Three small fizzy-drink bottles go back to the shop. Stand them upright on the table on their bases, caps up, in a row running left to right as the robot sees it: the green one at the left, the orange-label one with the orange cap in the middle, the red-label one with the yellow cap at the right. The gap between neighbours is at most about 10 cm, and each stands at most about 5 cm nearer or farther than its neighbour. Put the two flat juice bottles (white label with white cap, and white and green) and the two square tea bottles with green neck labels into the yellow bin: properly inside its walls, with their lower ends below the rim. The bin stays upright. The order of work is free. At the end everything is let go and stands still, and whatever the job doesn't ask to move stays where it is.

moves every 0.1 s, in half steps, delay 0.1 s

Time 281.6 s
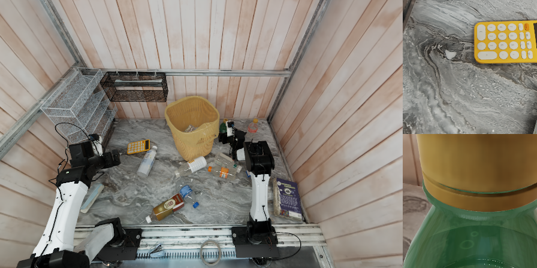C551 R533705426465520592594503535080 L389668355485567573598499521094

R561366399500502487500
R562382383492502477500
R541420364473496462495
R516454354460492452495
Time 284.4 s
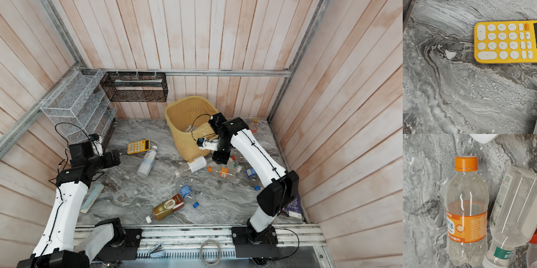C551 R518670354492598516528486595069 L389668355485567573598499521094

R503494497
R501494497
hold
hold
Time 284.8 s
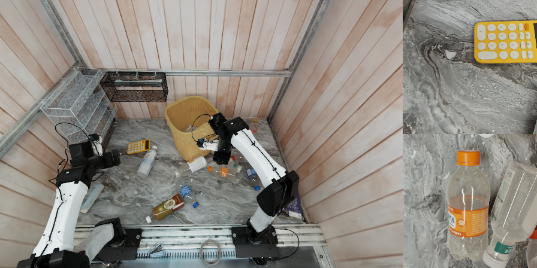C551 R519669353494599516527486595069 L389668355485567573598499521094

hold
R489528501504500500500
R481558502508500498500
R468606506514502498500
R457632518523504498500
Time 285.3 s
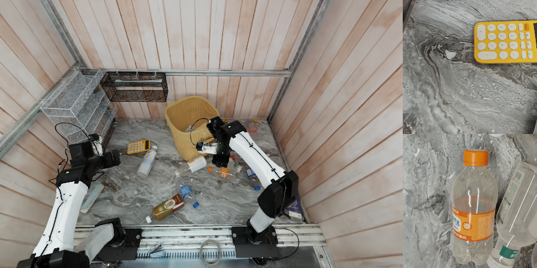C551 R518676351496599515524487596069 L389668355485567573598499521094

R454638534528508503500
R455632550532510507500
R463610563529510511500
R470600564524510509500
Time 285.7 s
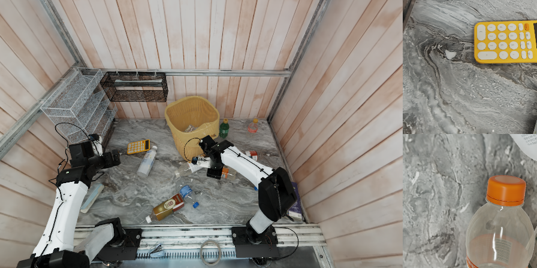C551 R514698350499598520522480595069 L389668355485567573598499521094

R477586559517508508500
R485576549511506506500
R492560539509506505500
R496552530506504504500
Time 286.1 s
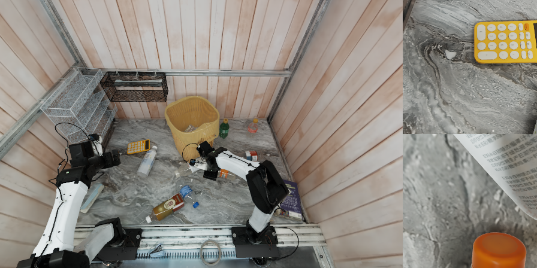C551 R510711356498596526524475594069 L389668355485567573598499521094

R503536521505504502500
R507526515
R509520509500504500495
R511520506500504500495
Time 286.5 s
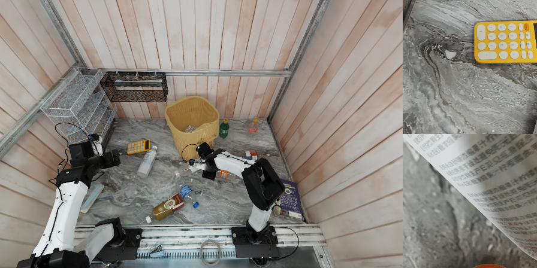C551 R508714359496596529524473593068 L389668355485567573598499521094

R512520503499504498490
R512520503499504498490
R509516500497504499490
R507512501497502499490
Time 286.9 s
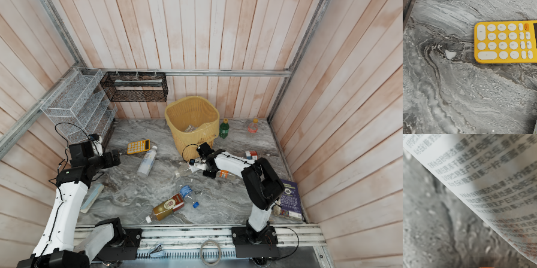C551 R509716359496596529525473593054 L389668355485567573598499521094

R503504501500502500490
R502502499500500500490
R501502497500500500490
R501500497500500500490
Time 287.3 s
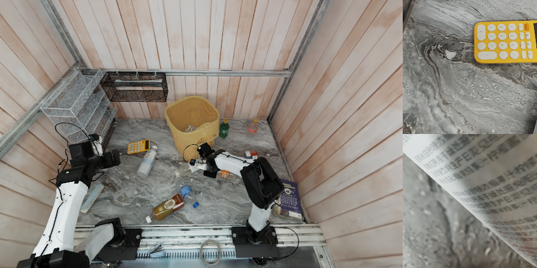C551 R510717360497596529526473593039 L389668355485567573598499521094

R499498498500500500490
R499498498500500500490
R499498498500500500490
R499498498500500500495
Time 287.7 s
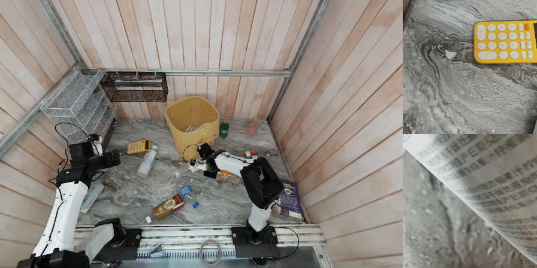C551 R510717359497596529526473593030 L389668355485567573598499521094

R499498498500500500495
R499476498500500500495
R500454500500500500505
R499422494
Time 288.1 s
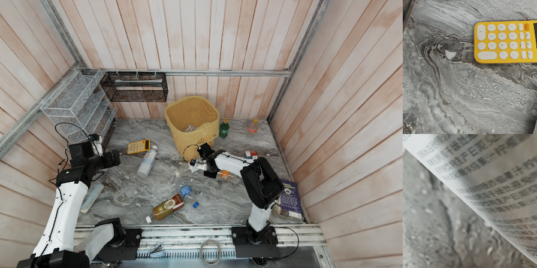C551 R510717359498596528526474593029 L389668355485567573598499521094

R496390495
R496376486506500504500
R499380474
R501408464
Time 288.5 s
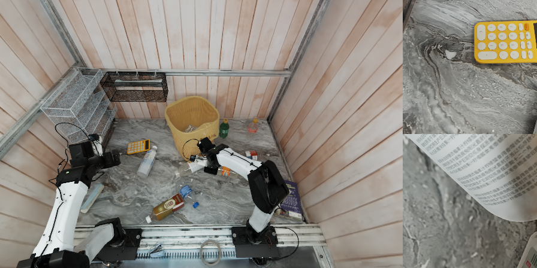C551 R510704359497596529526473593029 L389668355485567573598499521094

R503430463
R504454476
R502468486
R498472496
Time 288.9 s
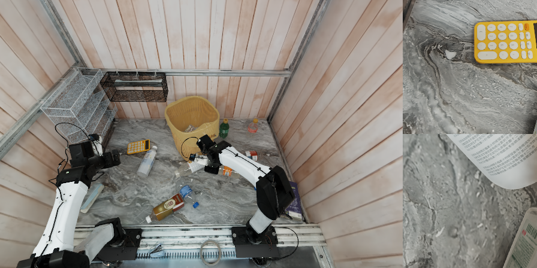C551 R511696355498596528525474593029 L389668355485567573598499521094

R496472500
R493472503504502505500
R493472503507502506500
R493474503506500504500
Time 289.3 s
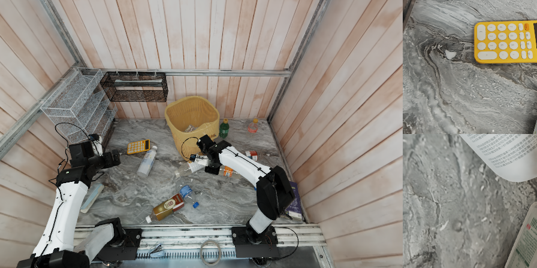C551 R511696354499596527526475593029 L389668355485567573598499521094

R496482500
R496492502
hold
hold
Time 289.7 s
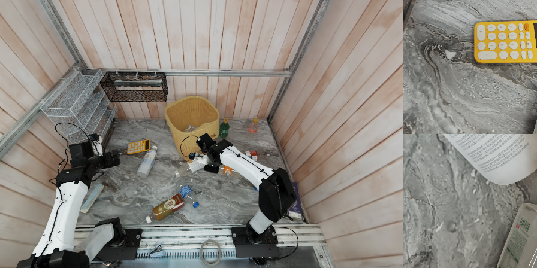C551 R510693354497596529526473593029 L389668355485567573598499521094

hold
R522486514515512513500
R544470528532524527500
R567448550551540543500
R581432575564552552500
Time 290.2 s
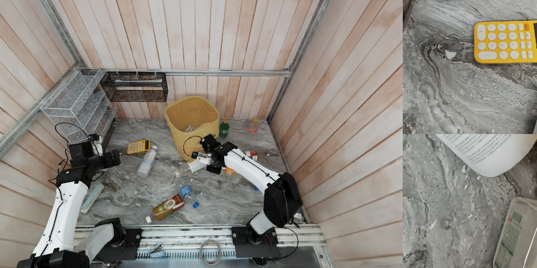C551 R514690355493593537533468588029 L389668355485567573598499521094

R570430593567554555500
R557434599564552552500
R543442597555544547500
R536444591551536543500
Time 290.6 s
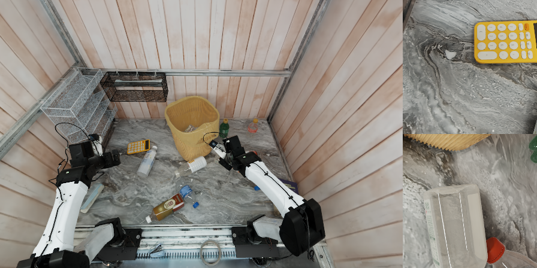C551 R528681365489575565564456562029 L389668355485567573598499521094

R532448582546530538500
R528450575544526533500
R527450571541522532500
R527454571539522528500
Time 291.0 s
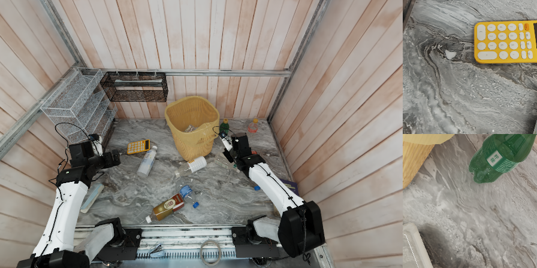C551 R534675375491560579580457541029 L389668355485567573598499521094

R529462572537520527500
R527470573533520524500
R529478572532518522500
R529476572532518522500
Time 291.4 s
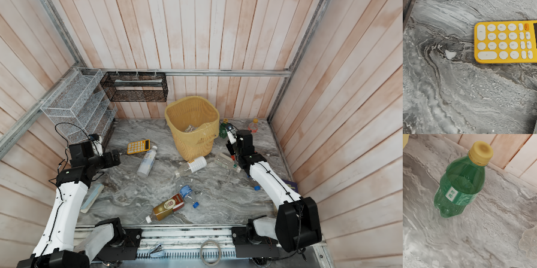C551 R539670385495547588588461526029 L389668355485567573598499521094

R530476574534516522500
R530476574534516522500
R531476576536516521500
R533474575538516520500
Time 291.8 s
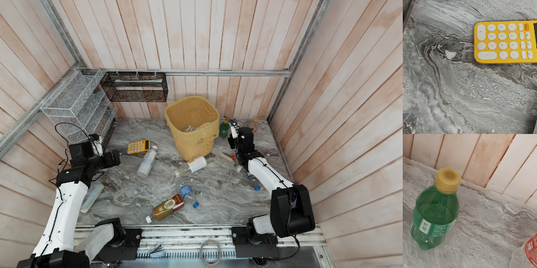C551 R543670394499537593593467514029 L389668355485567573598499521094

R535470576541516521500
R537464575542516520500
R537460575542516520500
R538456577544516519500
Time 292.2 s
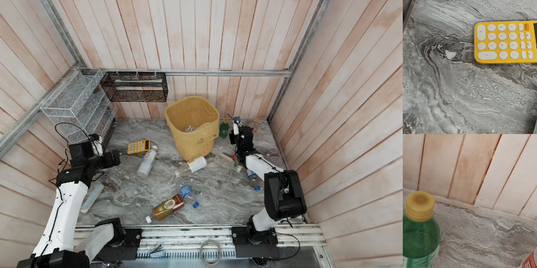C551 R546672403502529596596473506029 L389668355485567573598499521094

R537458575544516519500
R538466573544514519500
R538474568544514519500
R539478566544514519500
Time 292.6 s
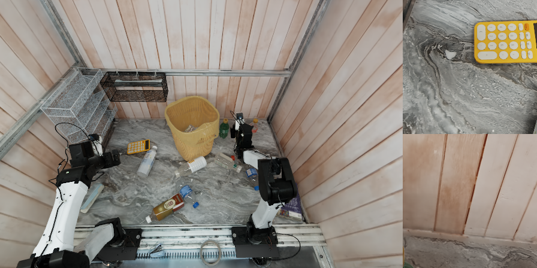C551 R550672414507517598598481496029 L389668355485567573598499521094

R538482562542512520500
R537486560542512520500
R535496552539510517500
R534508544536508516500
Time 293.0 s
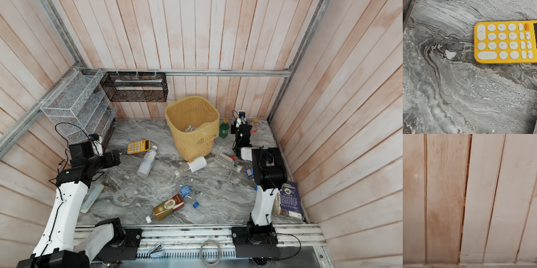C551 R554675425512503599599491488029 L389668355485567573598499521094

R528524527530506512500
R525532515526506508500
R520530504520504506500
R516524501519504502500
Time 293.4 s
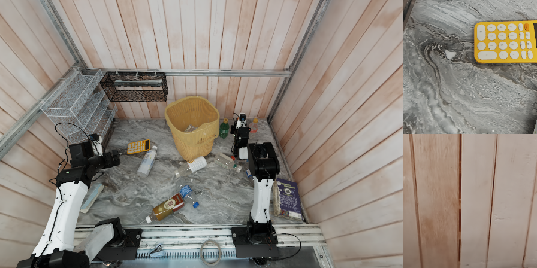C551 R556682430514497599599498486029 L389668355485567573598499521094

R517514499516504501500
R517514499516504501500
R517512499512504501500
R517512499509504500500
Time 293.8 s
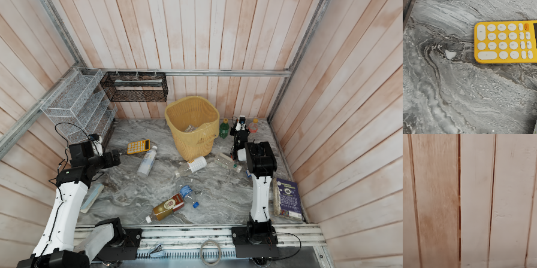C551 R556685430515493599599499485029 L389668355485567573598499521094

R515510500507502501500
R515512500504502500500
R515510500
R515512500
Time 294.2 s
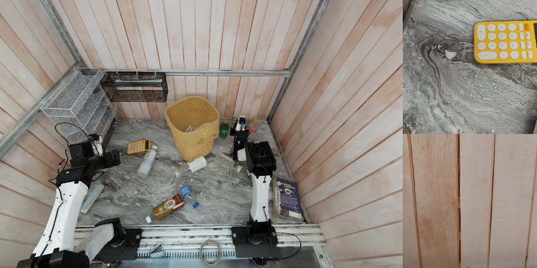C551 R556685430515491599599499485029 L389668355485567573598499521094

R513510499
R508510498
R504510498
R499510498
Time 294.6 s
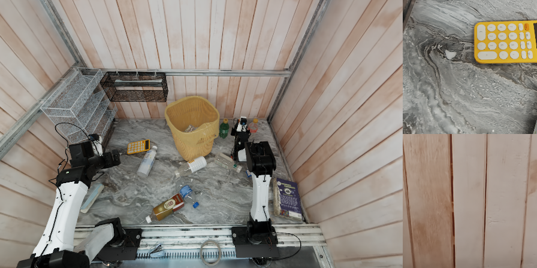C551 R558685430516489598599500484029 L389668355485567573598499521094

R499510498
R499510498
R499508498
R499508498
R499508498
R499508498
R500508500
R499508498
R499508498
R500508500
R500506500
R500506500
R500506500498500501522 L537506498503522505495
R500506500498500501522 L572512498503544512495
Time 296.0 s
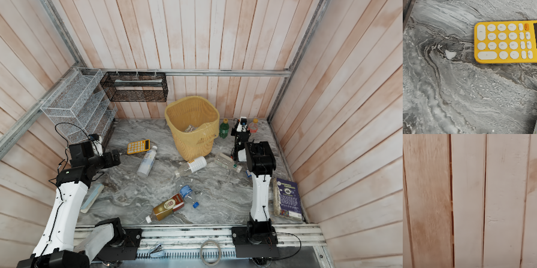C551 R558686430516489598599500484033 L390668355485567573598500520093

R496480473500500500514 L624522495510576522490
R491444447 L659526495513598527491
R490404412503500501500 L676528495521612530493
R490364392504500500500 L680524498526616532500
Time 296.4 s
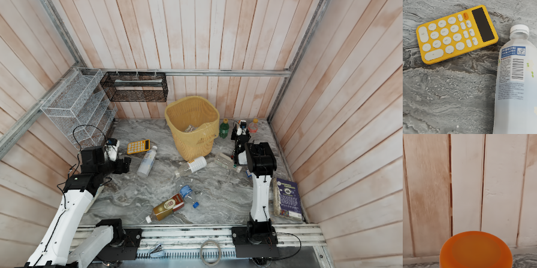C551 R558691424516497599599498484051 L408672353507565576598508484082

R501360369491498500520 L681522500534616530500
R510378356478496499520 L683518499539616528500
R518422355461496501529 L683518501547612525495
R524462361448496502519 L683518501550610521495
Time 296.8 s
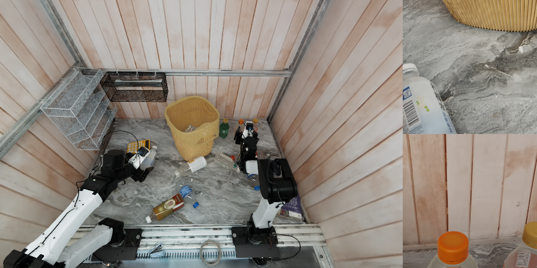C551 R559672403516504599599497484075 L437678351542560568570526433079

R529502367436498505514 L681512500555604514494
R528528366428498507505 L677508501557598509500
R525534360426500512500 L652502500554584503495
R525520358428502516500 L631498501552572498500
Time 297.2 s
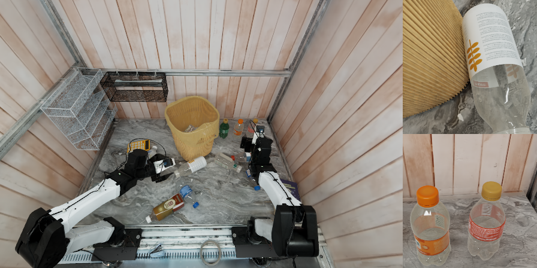C551 R566668382517530594599494484093 L463686350568555549525544414072

R521502369439504520500 L606484506548558493500
R516496378446506521500 L595476509542548491500
R505502403458504519500 L588476510540542490495
R500500423470504516500 L585484507535540490495
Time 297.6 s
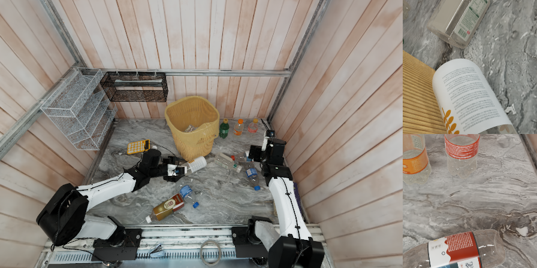C551 R572669364518559579598496481093 L478690350579549537501559419069

R492490451485500511500 L580494507532538492495
R490474474498500505500 L578500506529538491500
R491460491508500503500 L577502508529536491500
R494452501513500500500 L575504509528536489500
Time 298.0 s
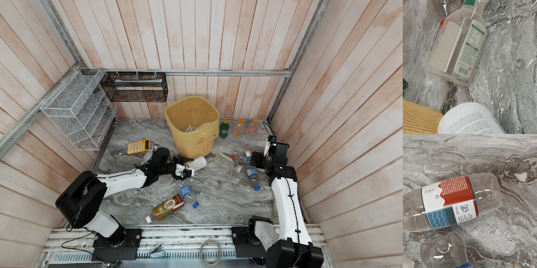C551 R572674356515571568598498480093 L488692352585544530491567427064

R497448503517500499500 L565504507525530488495
R496448506517500499500 L554502503522526490495
R498454505515500500500 L537494498515520491500
R498472505511500499500 L527488496512514492500
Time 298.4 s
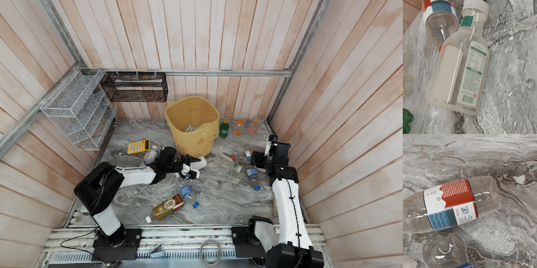C551 R572670356516569570598499479093 L497695354589539523483575436059

R497492503 L517488494508512494500
R497502503 L515494493505510496500
R497502503 L515496493503508497500
R497502503 L513498494501506497500
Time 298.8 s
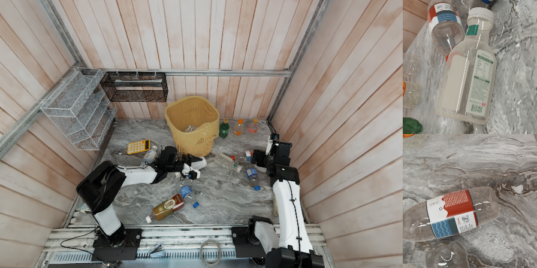C551 R572668356516567572598499479093 L498694355591536521483578440059

R499502503 L511500495
L506502495
hold
R500504500
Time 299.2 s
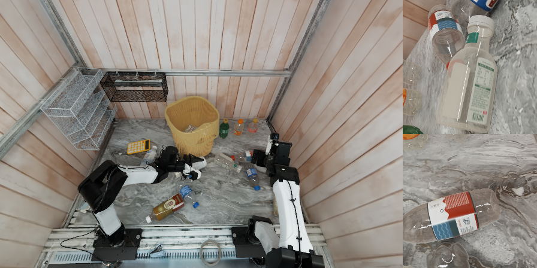C551 R572668356516567573598499479093 L499694354592535519482578441059

R500506500
R499506498
R499506498
R499506498
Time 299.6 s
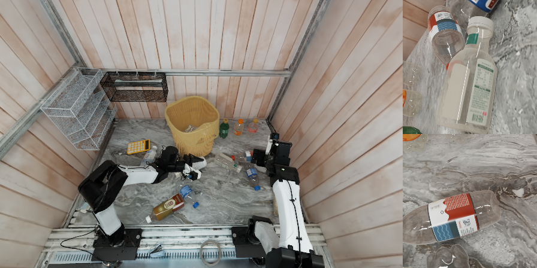C551 R572668357516566573598500479093 L499694354592535519482579441059

hold
hold
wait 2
L532506503498500510500
L564510505495498518500
